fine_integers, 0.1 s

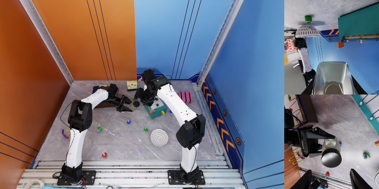R 365 -45 234, 22 45 -87, -17 -86 -48, 63. L 390 11 135, -28 -93 -25, 95 -31 9, 45. Camera -134 -58 879, 65 0 -76, 0 -100 0
36481,-4487,23421,-26247,3059,-2343,6340,39000,1055,13532,16708,11306,-12058,4513

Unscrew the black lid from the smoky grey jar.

36740,-4139,22912,-26109,3066,-2296,6440,39015,1050,13533,16708,11306,-12058,3480
